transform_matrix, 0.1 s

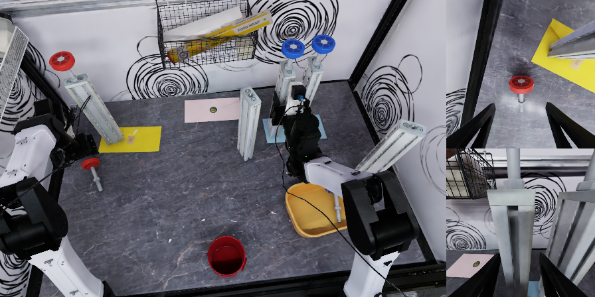R 567 -179 225, 100 9 2, 9 -100 -2, 59. L 430 457 102, 21 11 -97, 45 -89 0, 81. Camera 15 4 865, 50 1 -87, -1 -100 -1
right matrix: -0.018 0.089 0.996 0.567 -0.019 -0.996 0.089 -0.179 1.000 -0.018 0.019 0.225; gripper: 0.059
left matrix: 0.869 0.449 0.205 0.430 0.437 -0.893 0.106 0.457 0.231 -0.003 -0.973 0.102; gripper: 0.081

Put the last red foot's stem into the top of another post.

right matrix: -0.006 0.081 0.997 0.526 -0.010 -0.997 0.081 -0.185 1.000 -0.009 0.007 0.222; gripper: 0.060
left matrix: 0.870 0.448 0.206 0.430 0.435 -0.894 0.105 0.457 0.231 -0.001 -0.973 0.102; gripper: 0.080
